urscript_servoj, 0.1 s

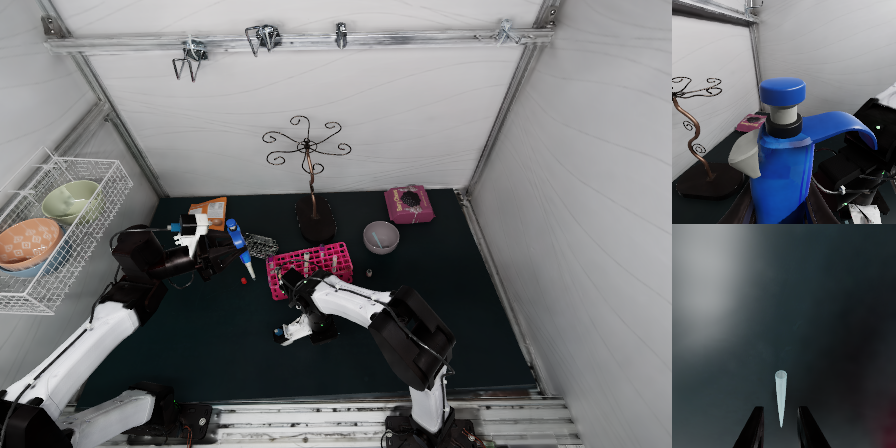R joints 51 107 73 -55 0 -59, 210 -43 35, 0 0 -100, 93 36 0, 27. L joints -6 62 43 15 58 6, 291 130 319, 42 -91 -2, -91 -42 -5, 32. Camera -112 -110 876, 64 5 -77, 6 -100 -1
servoj([0.8906, 1.8732, 1.2771, -0.9683, -0.0034, -1.0344]) # right
rq_move(181) # right
servoj([-0.1126, 1.0826, 0.7582, 0.2688, 1.0206, 0.1055]) # left
rq_move(166) # left

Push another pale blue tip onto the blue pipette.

servoj([0.8914, 1.9007, 1.2214, -0.8781, 0.0033, -1.0332]) # right
rq_move(183) # right
rq_move(255) # left
